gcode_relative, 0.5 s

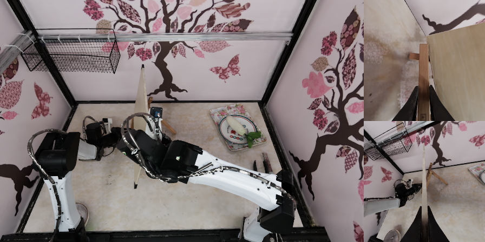R 250 43 358, 85 25 -46, 12 -95 -30, 8. L 492 198 56, 67 -67 -32, 0 -43 90, 20. Camera -126 -52 873, 64 -2 -77, -3 -100 1

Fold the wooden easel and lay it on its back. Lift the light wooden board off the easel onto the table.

T1 G91 G1 X-15.0 Y-3.8 Z21.4 A-3.0 B0.7 C3.5 S0.0
T2 G91 G1 X-0.9 Y-1.8 Z0.6 A0.0 B0.0 C0.0 S0.0
